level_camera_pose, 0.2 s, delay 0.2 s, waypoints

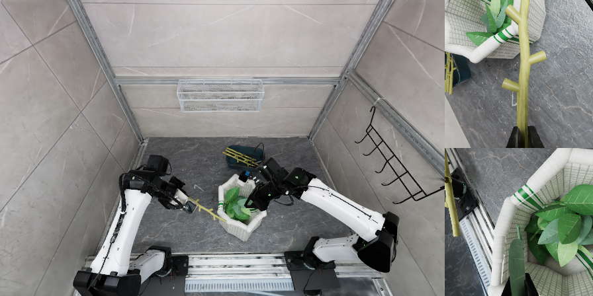R 108 687 300, -59 80 -5, 47 40 79, 7. L -140 659 318, 46 87 21, -51 44 -74, 8. Camera 902, 1 76 65, 100 -1 0
R527672325441580495547540579007 L465665329546587521449544426008

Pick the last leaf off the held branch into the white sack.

R524687328453588504543518588000 L456660340539588527458543420000
